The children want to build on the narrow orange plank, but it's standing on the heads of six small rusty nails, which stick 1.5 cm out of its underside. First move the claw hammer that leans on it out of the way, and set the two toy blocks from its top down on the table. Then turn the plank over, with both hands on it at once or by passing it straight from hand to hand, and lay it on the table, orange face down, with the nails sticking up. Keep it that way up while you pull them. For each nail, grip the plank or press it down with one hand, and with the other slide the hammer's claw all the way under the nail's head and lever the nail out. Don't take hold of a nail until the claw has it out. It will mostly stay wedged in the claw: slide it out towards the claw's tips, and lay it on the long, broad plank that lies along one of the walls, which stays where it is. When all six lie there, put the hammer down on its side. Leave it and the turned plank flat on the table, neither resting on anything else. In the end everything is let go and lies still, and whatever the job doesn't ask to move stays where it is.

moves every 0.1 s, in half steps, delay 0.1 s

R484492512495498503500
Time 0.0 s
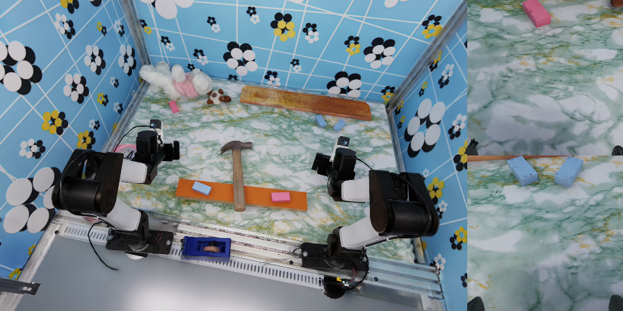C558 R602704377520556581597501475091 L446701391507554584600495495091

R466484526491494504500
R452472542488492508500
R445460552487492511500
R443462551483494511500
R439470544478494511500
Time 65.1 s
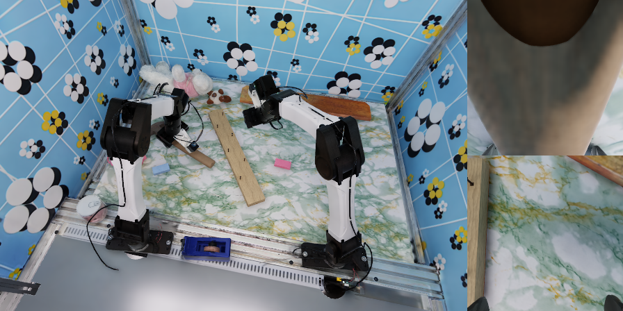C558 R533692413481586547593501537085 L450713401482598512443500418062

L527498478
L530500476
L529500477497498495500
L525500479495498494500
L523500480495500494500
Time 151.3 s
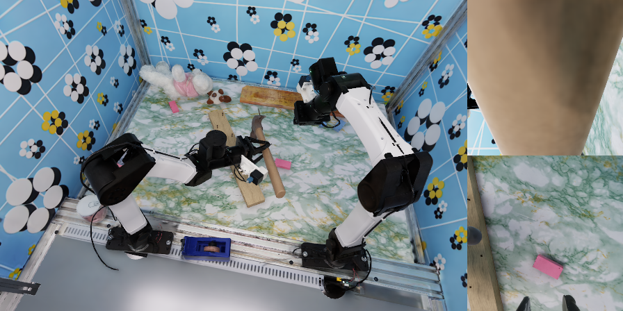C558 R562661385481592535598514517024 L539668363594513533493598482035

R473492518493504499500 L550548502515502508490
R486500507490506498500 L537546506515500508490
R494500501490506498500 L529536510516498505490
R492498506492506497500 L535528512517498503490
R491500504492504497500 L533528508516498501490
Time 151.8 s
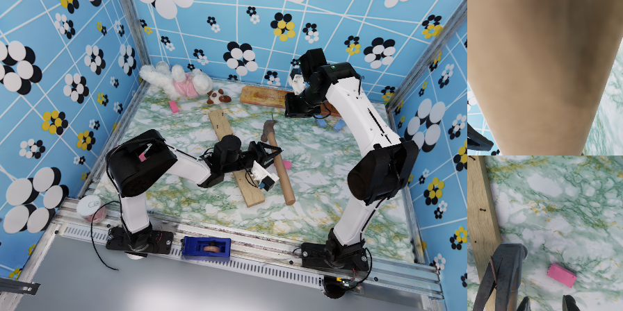C558 R556659390479592533597516516024 L548674362594515531488599489035

R493502504492504497500 L527528505514500502490
R498504501494504496500 L521528505513500503490
R498504501494504496500 L520526508511498504490
R498502501494504496500 L520524508510498502490
R497502504496504496500 L519526506510500502490
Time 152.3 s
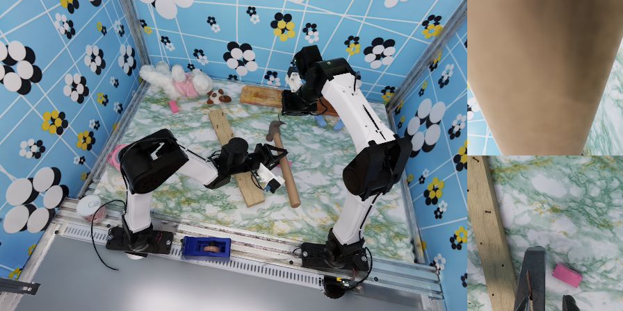C558 R553658391479593531597517515024 L553676362594514531487599494035

R500502504496504496500 L516528505508500503490
R503504501496502496500 L511526504506500504490
R504504500496502496500 L506524504
R506506499 L504520504
R506506499 L503522505
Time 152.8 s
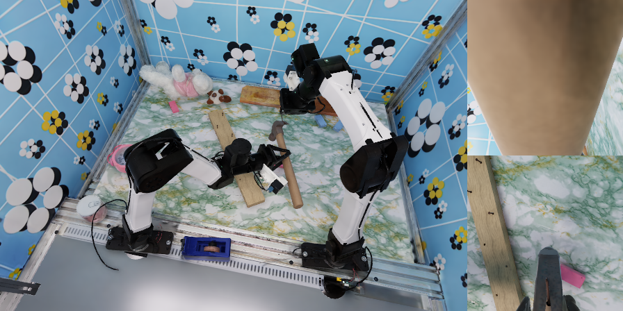C558 R552658391479593530597518514024 L555677362594513531487599497035

R507506501 L503522505
R505504502 L503524505
R504502500 L502522504
L499514503
hold
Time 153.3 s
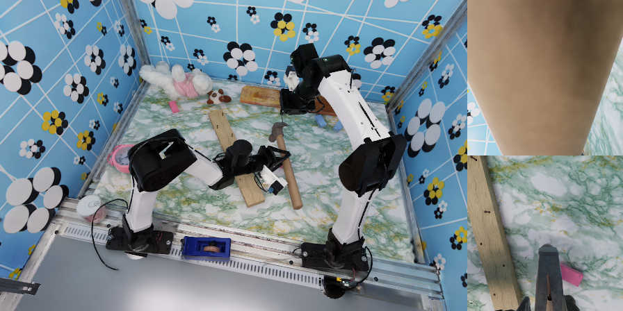C558 R553658391481594529598516513024 L555680363594515531485599497035

L498494501
L498494501
hold
hold
hold
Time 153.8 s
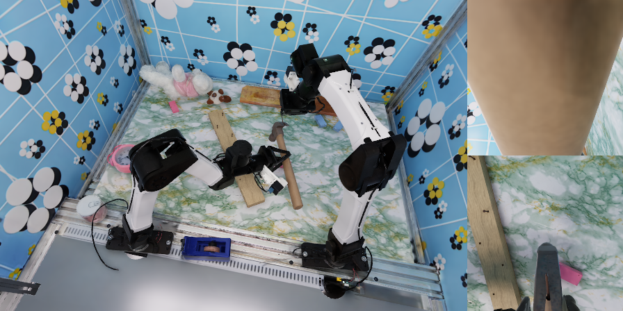C558 R553658391481594529598516513024 L556679363594514531486599499035

hold
R496520506503492496500
R492540511506484490500
R489550514506484490500
R487548515505484491500
R489530519507490496500
R494526519506494499500
R495526513504494498476
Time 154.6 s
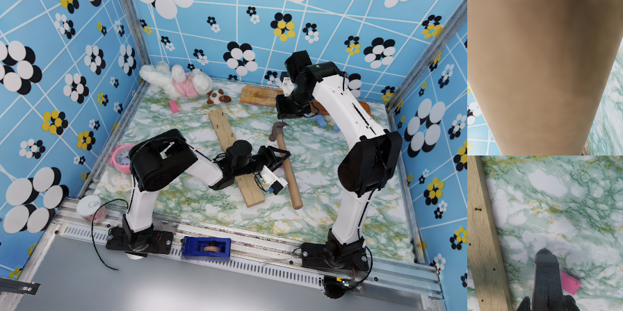C558 R551665393483594529597512519024 L556679363594514531486599499035

R497520508502496499476
R496514506502496499491
R498514505
R498514505
R498514505
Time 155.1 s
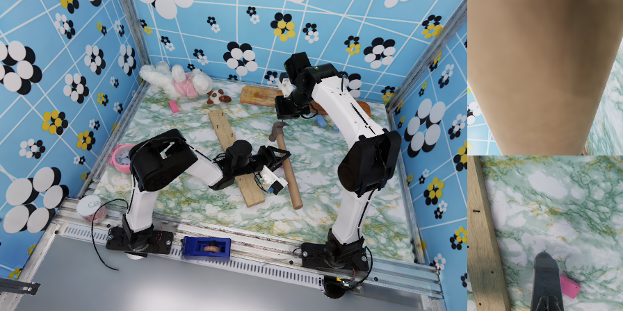C558 R551666393483594529597512519001 L556679363594514531486599498035

R499506503513498500500
R499496498523500502500
R502484495533502504500 L502492499
R504464494538504506500 L504480500507500492490
R505458491541506506500 L504476503507498492490
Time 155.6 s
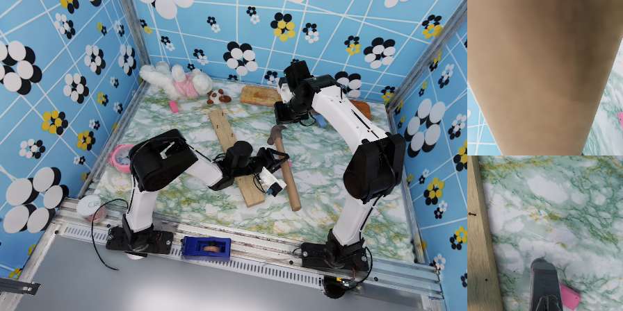C558 R551670393482591537597510521001 L555683362593518530482598495035

R503458492539506507500 L503478505507498492490
R502460490539506507500 L501484506504498494490
R502460490539508507500 L501486506504498494490
R504458480528506506500 L501490506
R505454471519506506500 L501492506
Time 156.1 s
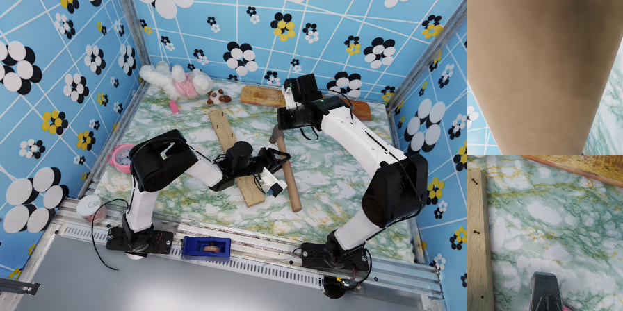C558 R552666391482579558597507521001 L556681361594515530485599499035

R507452461509504505500 L499496507
R509456451 L499504507
R509466455 L497512508493496504490
R508478462 L495518509492496506490
R506488477 L500518500494500505490
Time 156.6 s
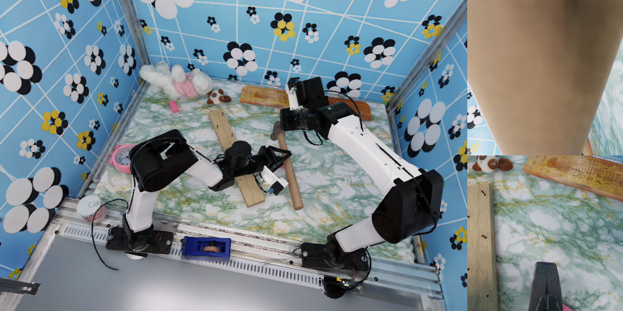C558 R553659387481574564598506521001 L556678363594511532489599500035

R503494483 L505514491496504504490
R504492485 L507508488499506503490
R502490486 L505504488501506502490
R501488488 L505502491
R501488493 L505500491
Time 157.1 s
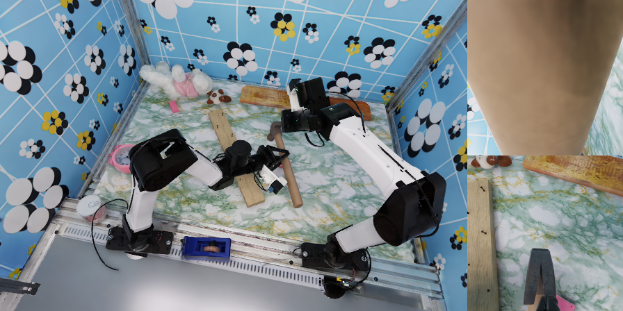C558 R553659385482575563598507520001 L555680364593514534486599498035

R500494496 L505500493
L504500496
L503500496
hold
hold
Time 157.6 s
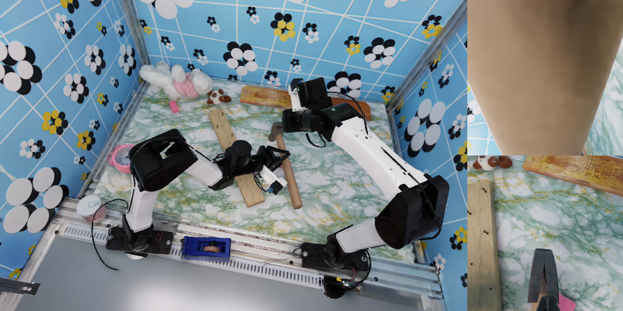C558 R554658384481575563598508520001 L555679363594513532486599498035

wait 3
L499496503
L501496502
R519498524500502500500 L501496502
R539498548502506499500
R553498567502508499500
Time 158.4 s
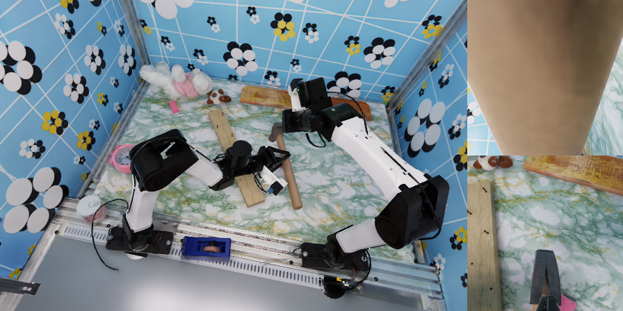C558 R554658384481575563598508519001 L555680363594514532486599499035

R542496562504506498500
R539498565505504497500
R539498570505502497500
R552498586508506498500
R544498574508504498500
